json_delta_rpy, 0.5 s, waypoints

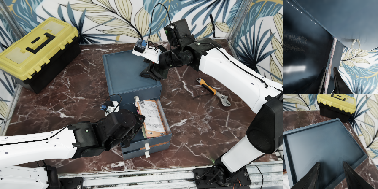R 349 -46 239, 34 66 -67, 93 -32 16, 60. L 183 -16 152, 58 -56 -59, 33 -50 80, 16. Camera -121 1 777, 55 -4 -83, -7 -100 0

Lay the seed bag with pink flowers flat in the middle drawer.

{"right": {"position": {"x": -17.7, "y": -4.2, "z": -23.8}, "rotation": {"roll": -1.8, "pitch": 5.5, "yaw": 1.2}}, "left": {"position": {"x": 0.3, "y": -17.9, "z": -6.7}, "rotation": {"roll": 10.5, "pitch": -3.7, "yaw": -9.8}, "grip": 0.49}}
